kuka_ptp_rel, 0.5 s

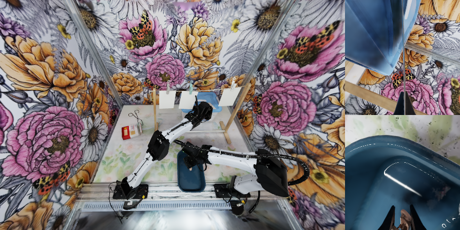R joints 57 88 48 -36 -4 30, 154 -48 37, 9 25 -97, 47 -86 -18, 21. L joints -49 144 135 -6 -3 -108, 474 -233 233, 67 -69 -26, 38 2 93, 2. Camera -67 58 795, 65 -1 -76, -1 -100 0

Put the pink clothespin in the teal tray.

R: PTP_REL {A1 -0.17, A2 -0.18, A3 -0.19, A4 -0.01, A5 -0.03, A6 -0.10}
R: GRIP(45.7)
L: PTP_REL {A1 0.09, A2 0.00, A3 0.00, A4 0.00, A5 0.00, A6 0.00}
L: GRIP(53.8)
